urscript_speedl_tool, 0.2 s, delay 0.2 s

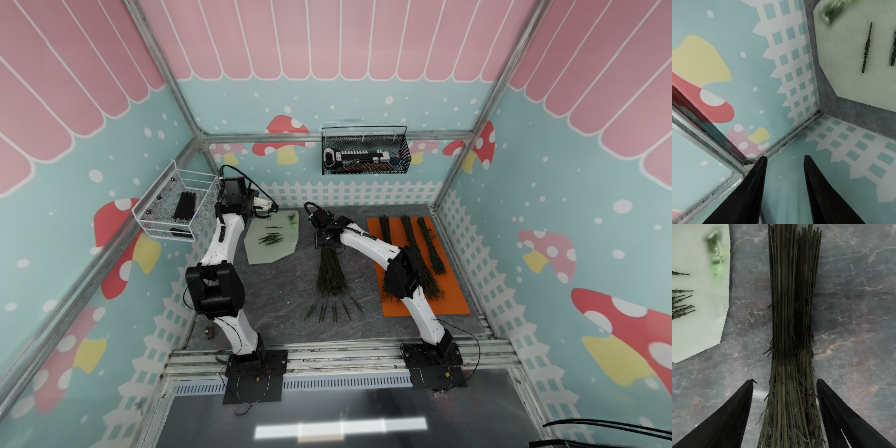R -29 768 548, -14 88 45, 99 9 13, 65. L -337 605 651, -17 52 84, -28 79 -55, 39. Camera 884, 1 76 65, 100 -2 0

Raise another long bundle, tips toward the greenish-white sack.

speedl(in_tool([0.000, 0.000, 0.000, 0.00, 0.00, 0.00]), a=5) # right
rq_move(75) # right
speedl(in_tool([0.000, 0.000, 0.000, 0.00, 0.00, 0.00]), a=5) # left
rq_move(149) # left
